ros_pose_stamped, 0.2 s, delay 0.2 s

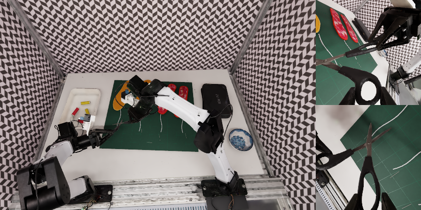R 288 98 160, -8 45 -89, 70 -61 -38, 29. L 236 207 137, 36 -93 -11, -57 -31 76, 34. Camera -94 8 877, 54 -3 -84, -5 -100 1
right_pose: {position: {x: 0.2881, y: 0.0983, z: 0.1595}, orientation: {x: -0.895, y: -0.377, z: -0.052, w: 0.232}}
right_gripper: {position: 0.0290}
left_pose: {position: {x: 0.2363, y: 0.2065, z: 0.1375}, orientation: {x: 0.734, y: -0.121, z: 0.339, w: 0.576}}
left_gripper: {position: 0.0337}

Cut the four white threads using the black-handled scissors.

right_pose: {position: {x: 0.2878, y: 0.0972, z: 0.1599}, orientation: {x: -0.897, y: -0.376, z: -0.055, w: 0.227}}
right_gripper: {position: 0.0000}
left_pose: {position: {x: 0.2385, y: 0.2003, z: 0.1396}, orientation: {x: 0.756, y: -0.096, z: 0.336, w: 0.553}}
left_gripper: {position: 0.0000}
